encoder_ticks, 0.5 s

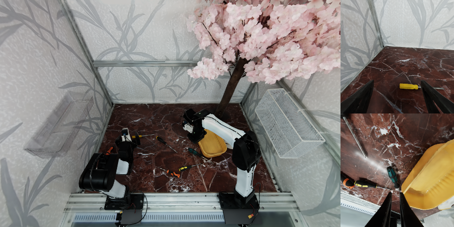R joints 35 113 96 -73 1 -4, 308 -97 119, -1 -1 -100, 62 -79 1, 15. L joints -3 89 11 65 -16 -1, 358 332 115, 95 22 -21, 22 -98 -4, 95. Camera -115 59 900, 64 0 -77, 0 -100 0
2441,3331,3138,1213,2054,2008,15,2019,3058,2176,2790,1866,2038,95

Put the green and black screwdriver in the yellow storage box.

2506,3372,3137,1209,2113,1945,64,2019,3058,2176,2790,1866,2038,95
